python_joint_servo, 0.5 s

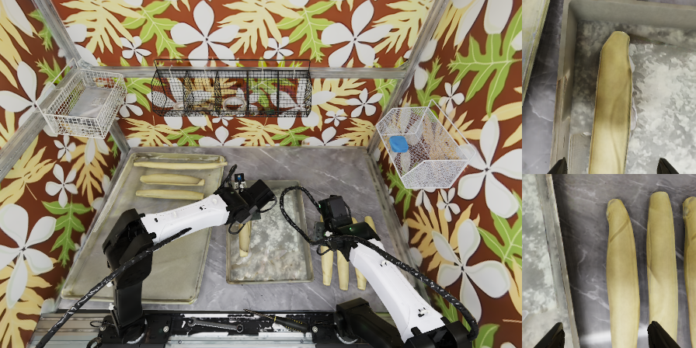R joints 15 59 43 -47 10 21, 244 -266 129, 46 -6 -88, -15 -99 0, 54. L joints -53 112 90 -47 -28 -55, 335 1 127, 55 4 -83, 12 -99 3, 61. Camera -118 -57 881, 63 0 -78, 0 -100 0
right.servo_j([0.260, 1.034, 0.756, -0.818, 0.176, 0.359])
right.gripper.move(0.054)
left.servo_j([-0.917, 1.951, 1.569, -0.828, -0.488, -0.957])
left.gripper.move(0.061)

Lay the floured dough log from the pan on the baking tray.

right.servo_j([0.151, 0.971, 0.698, -0.800, 0.112, 0.226])
right.gripper.move(0.053)
left.servo_j([-0.874, 2.040, 1.687, -0.895, -0.411, -0.881])
left.gripper.move(0.062)
